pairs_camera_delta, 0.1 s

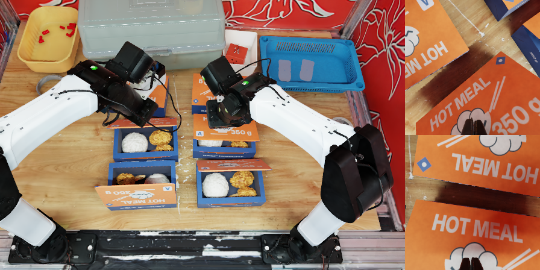R 51 -44 859, -11 12 99, 99 -9 12, 0. L -147 -56 826, 17 17 97, 81 53 -23, 0. Camera 852, 5 -47 -88

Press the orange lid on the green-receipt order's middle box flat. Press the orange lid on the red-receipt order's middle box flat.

R: position x=+7 y=+32 z=+0 rotation rx=-3.9 ry=+3.8 rz=+3.5 | L: position x=-4 y=+45 z=+8 rotation rx=-3.5 ry=-1.6 rz=+1.4
